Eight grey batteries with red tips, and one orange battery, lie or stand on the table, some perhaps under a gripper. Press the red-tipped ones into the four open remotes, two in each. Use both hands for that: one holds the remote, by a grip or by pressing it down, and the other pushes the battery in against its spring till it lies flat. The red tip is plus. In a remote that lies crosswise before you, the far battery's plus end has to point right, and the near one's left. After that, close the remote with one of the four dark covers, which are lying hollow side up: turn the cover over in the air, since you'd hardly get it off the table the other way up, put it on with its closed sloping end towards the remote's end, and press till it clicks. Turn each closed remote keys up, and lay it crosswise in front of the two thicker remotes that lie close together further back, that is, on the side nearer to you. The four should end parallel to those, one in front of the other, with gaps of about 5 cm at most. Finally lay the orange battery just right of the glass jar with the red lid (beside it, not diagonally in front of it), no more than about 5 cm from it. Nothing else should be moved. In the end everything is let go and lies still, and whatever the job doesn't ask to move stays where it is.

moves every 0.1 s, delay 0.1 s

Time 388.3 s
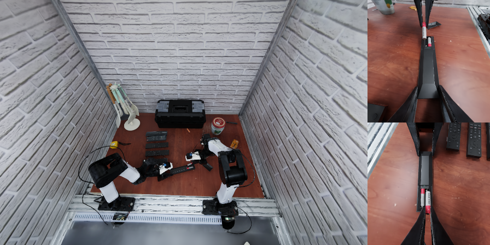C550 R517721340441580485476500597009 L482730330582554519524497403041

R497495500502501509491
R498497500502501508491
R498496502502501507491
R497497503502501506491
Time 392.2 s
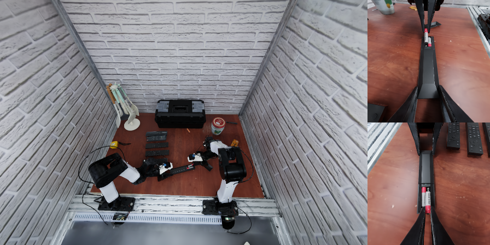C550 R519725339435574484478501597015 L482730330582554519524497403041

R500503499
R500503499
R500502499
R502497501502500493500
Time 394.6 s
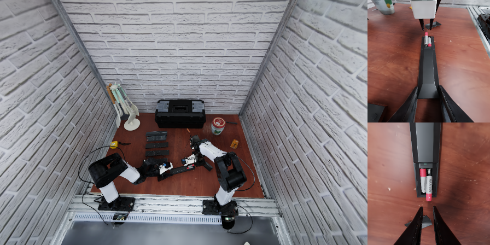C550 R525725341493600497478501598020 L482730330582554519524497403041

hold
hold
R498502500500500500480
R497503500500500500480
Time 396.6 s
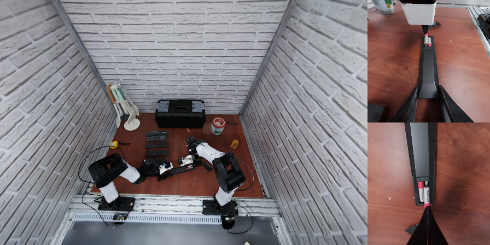C550 R519725340492600499480499598001 L482730330582554519524497403041

R482495492
R488500493
R499507496
R501511497
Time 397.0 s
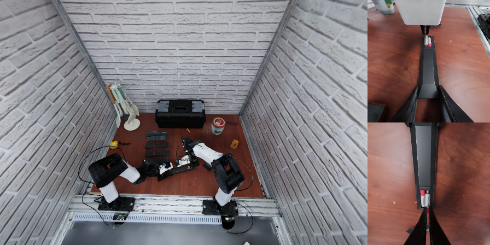C550 R514723339492600500477498597004 L482730330582554519524497403041

R501515497
R501519497
R503521494496500498500
R504522492495500497500
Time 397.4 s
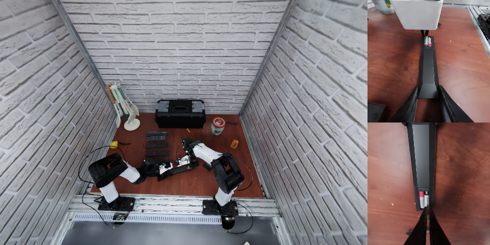C550 R514725339491600500478498598004 L482730330582554519524497403041

R505523488493500496500
R507526484491500496500
R503507493497500499500
R499490502503500502500
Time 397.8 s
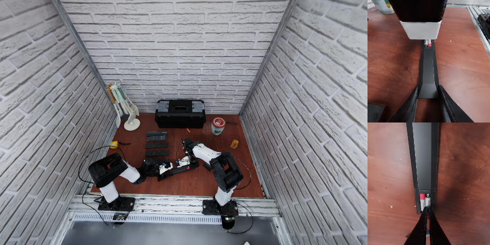C550 R514727338492600499478499598004 L482730330582554519524497403041

R497480498501500500521
R495472493498500499521
R496478493497500498512
R498488492496500498500
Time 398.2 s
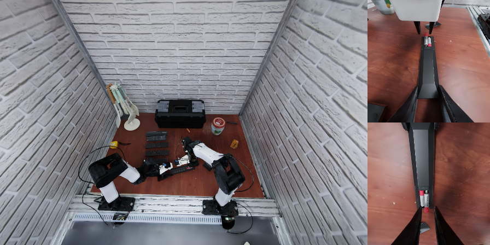C550 R513721339491600501478497598024 L482730330582554519524497403041

R503498490496500498500
R502500492497500498500
R501499495
R500499495
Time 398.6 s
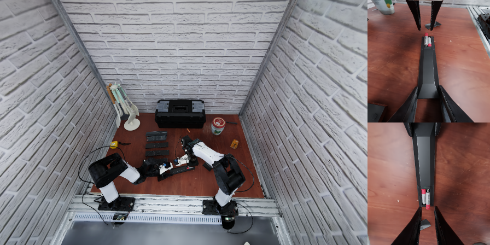C550 R513720338492600499479499598024 L482730330582554519524497403041

R500499496
hold
hold
hold
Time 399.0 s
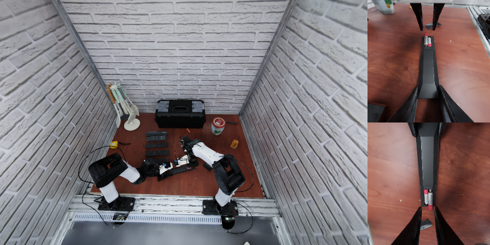C550 R513720337493600498478501598024 L482730330582554519524497403041

hold
hold
R513502506500500500475
R528504510500500500475
R540507514500500500491
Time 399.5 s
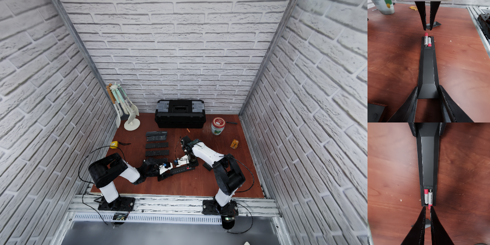C550 R514719337493600498479500598004 L482730330582554519524497403041

R534507509
R519510502499496500500
R507511499499495500500
R503512498499496501500
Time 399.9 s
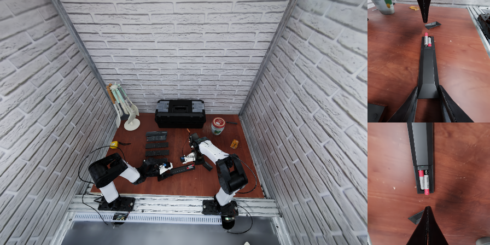C550 R523720341493600499482500598000 L482730330582554519524497403041

R502513498499497501500
R501517498
R500521498
R499520498
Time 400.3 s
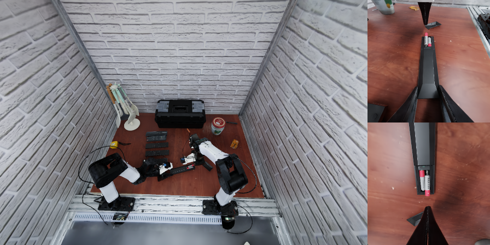C550 R523722341493600499480499598000 L482730330582554519524497403041

R499518498
R495515497
R491514495
R487514493497499500500
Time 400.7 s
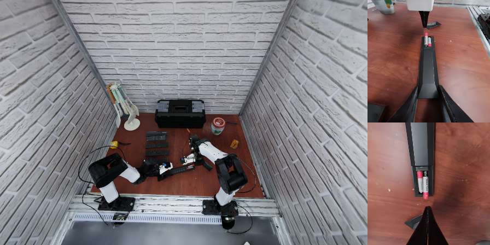C550 R523723341492600501479498598000 L482730330582554519524497403041

R486513492497500500500
R487513493497501500500
R489512494497501500500
R491512495497501499500
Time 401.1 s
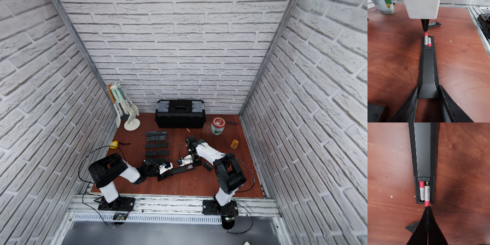C550 R518724340492600500477498597000 L482730330582554519524497403041

R492512496497501499500
R493512498
R494512499
R496511501
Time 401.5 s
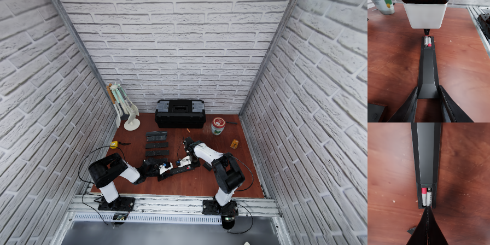C550 R516725338493600499477499597000 L482730330582554519524497403041

R497511502
R504510503
R510509504
R514508504
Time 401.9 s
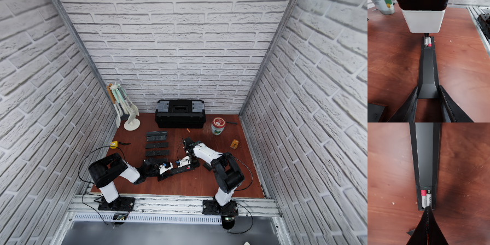C550 R515725338493600499478499598000 L482730330582554519524497403041

R516507504
R512501502
R508496499
R494494494498498500514
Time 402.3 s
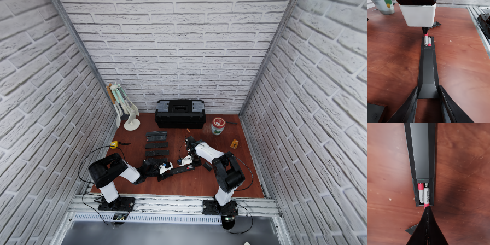C550 R518725340493600499479499598000 L482730330582554519524497403041

R481493492499499500507
R483496494
R489501495
R499508499
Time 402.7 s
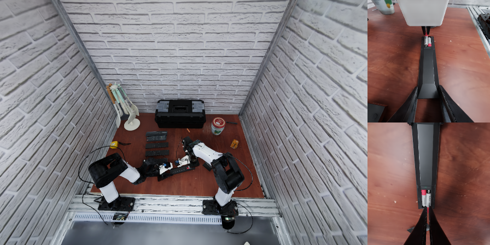C550 R514723338493600499476500597004 L482730330582554519524497403041

R502512500
R502516500
R503519500
R504522497497501499500
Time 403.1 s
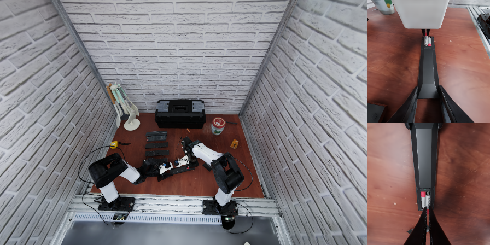C550 R513724338492600500477499597004 L482730330582554519524497403041

R505523495496501498500
R506527489493500497500
R508529485491500496500
R504508496498501500500
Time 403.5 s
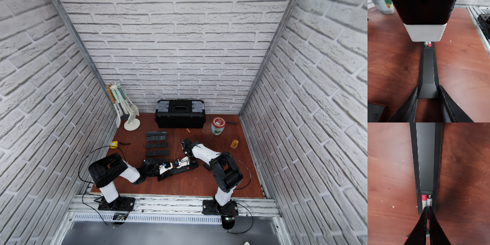C550 R513727338493600498477500597004 L482730330582554519524497403041

R500490506504501503500
R498480501502501502521
R495472496499501500521
R496479495497501499512
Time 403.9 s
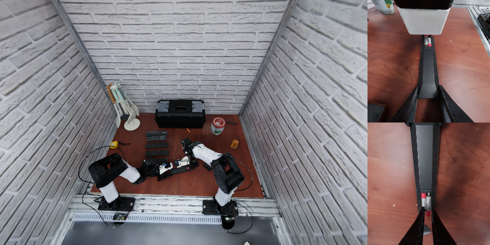C550 R513723338492600501478497597018 L482730330582554519524497403041

R499491494496501498500
R504502491496501498500
R504504493497500498500
R502504496
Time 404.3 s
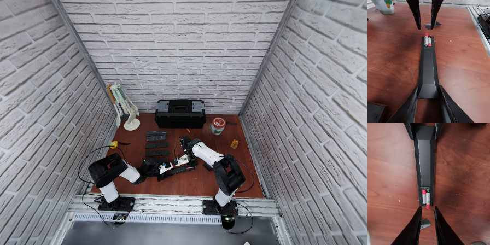C550 R512719338492600500478499598024 L482730330582554519524497403041

R502504497
R502503497
R502503498
R502503498
R502503498
R501503498
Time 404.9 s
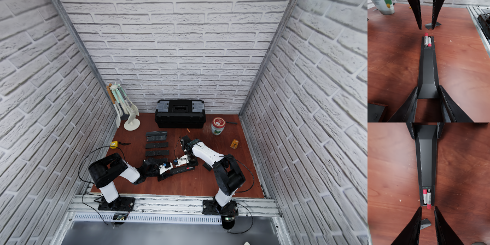C550 R512719337492600499478499598024 L482730330582554519524497403041

R501502499
hold
hold
R514503505499500500475
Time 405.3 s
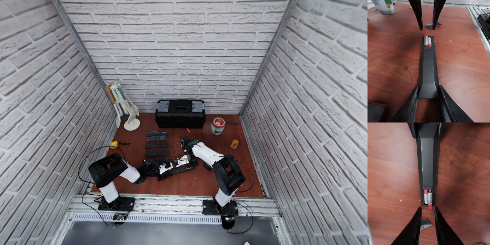C550 R512719337493600499478500598024 L482730330582554519524497403041

R528506510499501500475
R538507513500500500491
R532505512
R516504509502496502500
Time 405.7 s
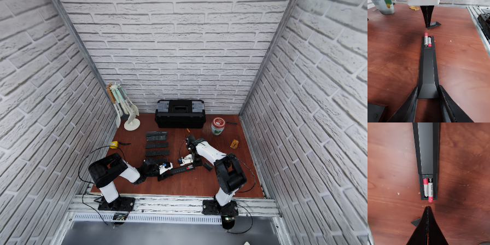C550 R521721338494600496482503598000 L482730330582554519524497403041

R505503508503496502500
R499504506503497502500
R497504505502498502500
R497508505502499502500
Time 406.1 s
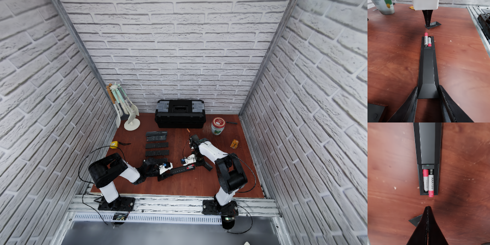C550 R524723339494600496479502598000 L482730330582554519524497403041

R497512505
R497512503
R496509504
R491505504
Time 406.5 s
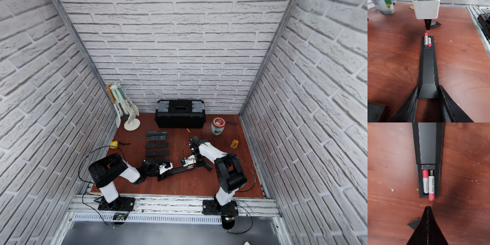C550 R524725339494600497479502598000 L482730330582554519524497403041

R487503503
R488503502
R488502502
R489502503
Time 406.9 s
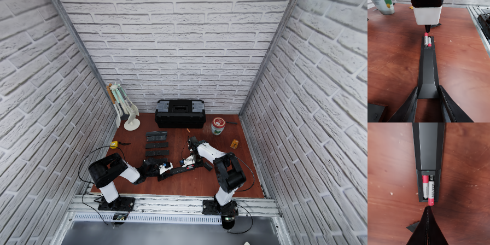C550 R522726339494600497478501597000 L482730330582554519524497403041

R487501502
R487501503
R486500503
R488500505
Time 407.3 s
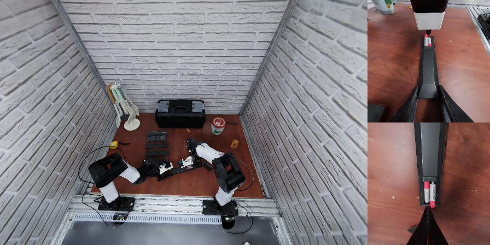C550 R520727338494600497477502597000 L482730330582554519524497403041

R490500506
R493499507
R494498508
R494498508
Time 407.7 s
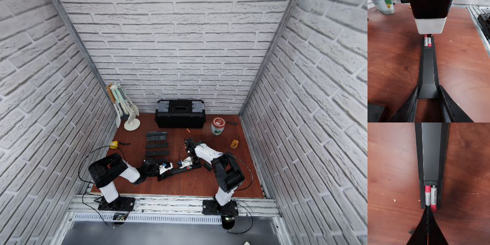C550 R519727337494600496478502598000 L482730330582554519524497403041

R494498508
R494498507
R495499505
R496499504
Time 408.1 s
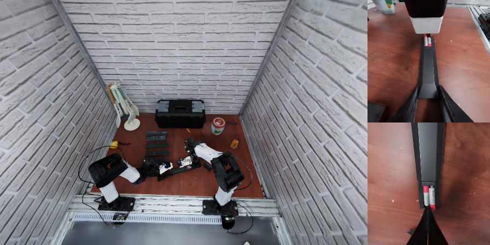C550 R518727338494600497479502598000 L482730330582554519525497403041

R497499503
R497499503
R497499502
R497499502
R498500502
R498500502
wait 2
R504500502
R509499503
R512499504
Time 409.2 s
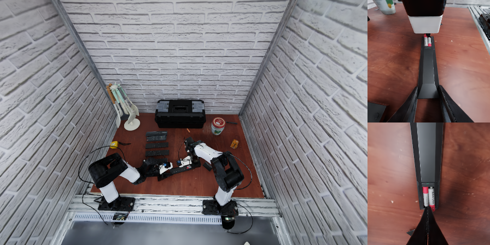C550 R517727338493600497479501598000 L481730330582554520525497403041

R511499503
R513499504
R515500505501499497500
R517499505501499497500
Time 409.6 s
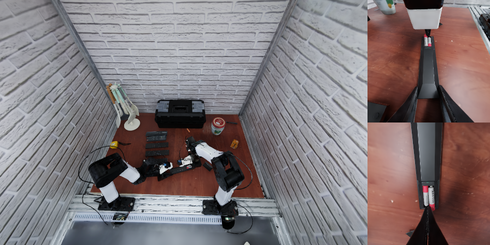C550 R518726339490599496479502598000 L481730330582554520525497403041

R517499505502499497500
R516500506502500496500
R515500506502500496500
R514500505502500496500
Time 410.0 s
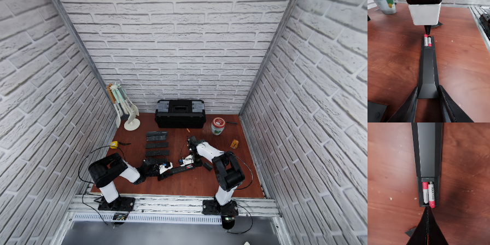C550 R519726339489599496478502598000 L481730331582554520526497403041

R513500505502500496500
R512500505502500496500
R511500504502500496500
R512501498499500495500
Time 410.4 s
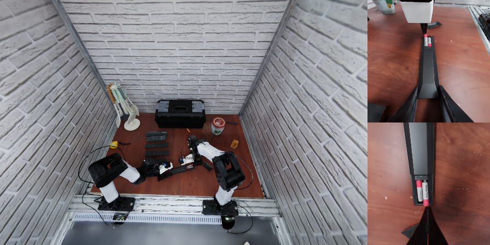C550 R520726342489599499478498598000 L482730330582554519525497403041

R511501495498500496500
R508501494498500497500
R505501494498500498500
R503501494
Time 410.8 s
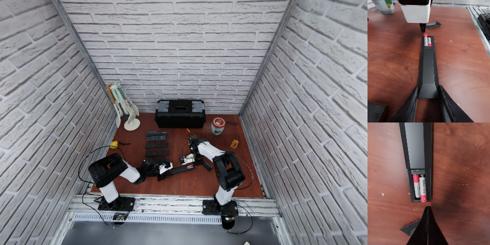C550 R522726343492600500478499598000 L482730330582554519524497403041

R502501494
R501501495
R501501496
R500500497
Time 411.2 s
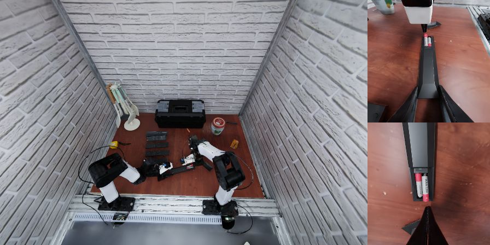C550 R522727342493600498478500598000 L482730330582554519524497403041

hold
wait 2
R499498501
R499498501
hold
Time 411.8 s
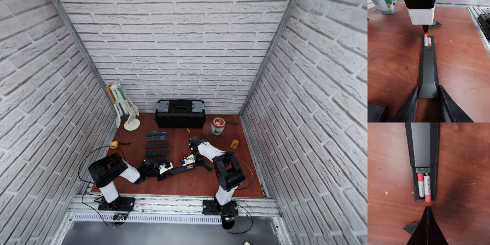C550 R523727341493600498478501598000 L482730330582554519524497403041

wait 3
R495500499
R491500498
R488500498
R485500497
R485501498
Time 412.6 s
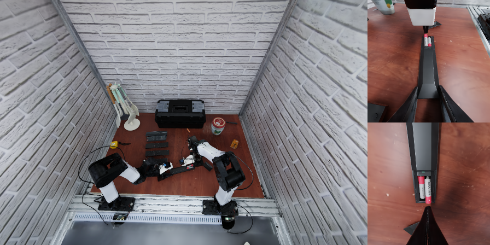C550 R521727340493600498478500597000 L482730330582554519524497403041

R485501499
R487502501
R488502502
R491503504
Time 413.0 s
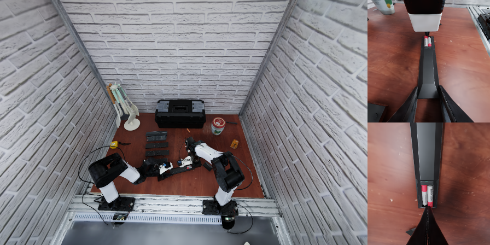C550 R518726339493600498477501597000 L482730330582554519524497403041

R493504505
R501503507
R509502509
R509496508
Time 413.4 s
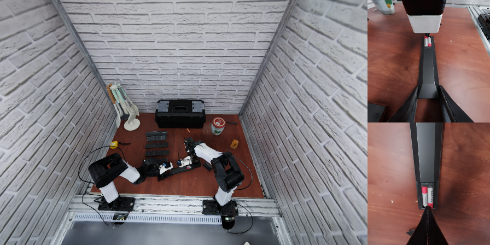C550 R518726338493600498478501598000 L482730330582554519524497403041

R506491507
R490489500500498500514
R476488496501498501507
R478492497
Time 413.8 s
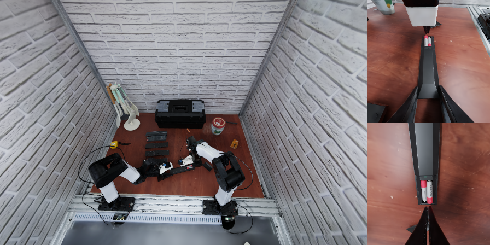C550 R519725339493600497479501598005 L482730330582554519524497403041

R486497498
R495503502
R497507504
R497510504
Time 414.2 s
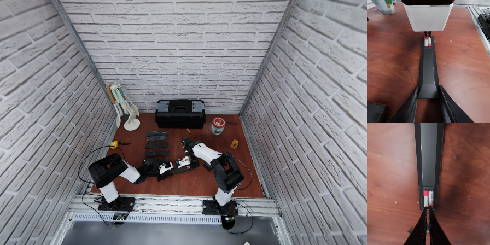C550 R515724337493600497476501597004 L482730330582554519524497403041

R498514503
R499516501499501499500
R499518499498501499500
R501521494495501498500
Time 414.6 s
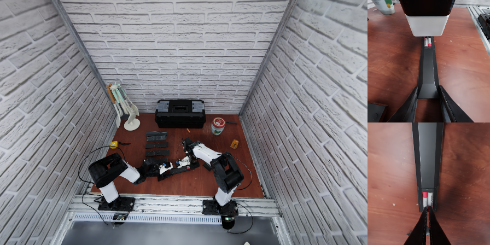C550 R514726338493600498477500597004 L482730330582554519524497403041

R504525489493501497500
R500504499499501500500
R495484510506502503500
R493474506504502502521
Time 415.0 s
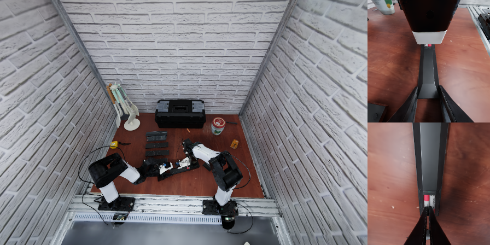C550 R515728337493600497477501597004 L482730330582554519524497403041

R491466501501501500521
R492474500499501499512
R496487497
R501498495497501498500
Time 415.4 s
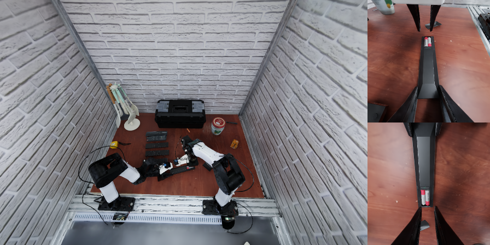C550 R512720338491600500477498597024 L482730330582554519524497403041

R501500497
R499499500
R498499502
R498499502
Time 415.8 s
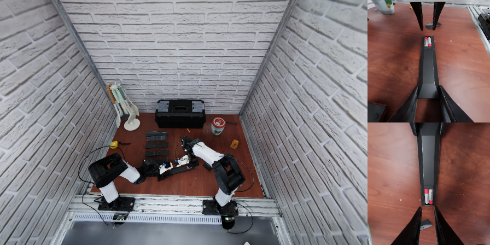C550 R513720337493600497478501597024 L482730330582554519524497403041

R498499503
R498500502
R499501501
R499502500
